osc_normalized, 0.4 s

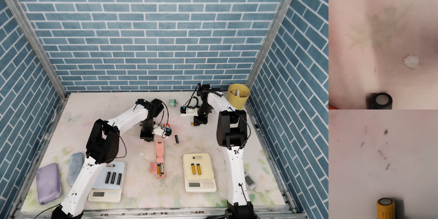R 501 -229 16, 5 25 -97, 98 -19 0, 13. L 404 29 13, -1 1 -100, -100 10 1, 13. Camera -143 -31 866, 66 -2 -75, -3 -100 1

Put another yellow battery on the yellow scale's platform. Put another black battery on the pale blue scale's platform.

[-0.089, -0.001, 0.321, -0.008, 0.007, -0.283, 1.00, -0.055, 0.054, 0.332, -0.004, -0.012, 0.315, 1.00]
